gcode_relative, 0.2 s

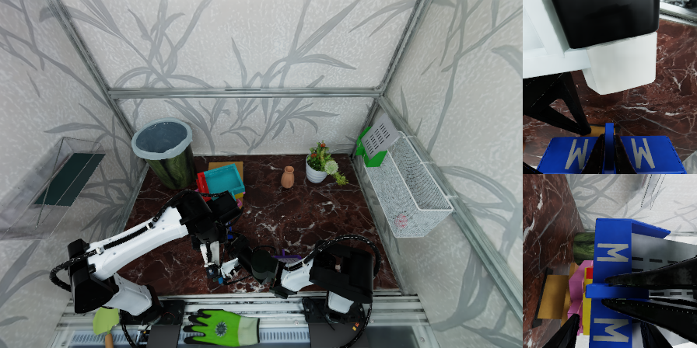R 197 63 185, 68 74 0, 0 0 100, 54. L 169 95 195, 11 2 -99, -21 98 0, 8. Camera -116 -58 893, 64 -1 -77, -1 -100 0

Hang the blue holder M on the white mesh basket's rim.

T1 G91 G1 X-0.2 Y0.0 Z0.1 A0.2 B-0.1 C0.1 S17.9
T2 G91 G1 X-0.2 Y-0.3 Z-0.3 A0.0 B0.0 C0.2 S0.0
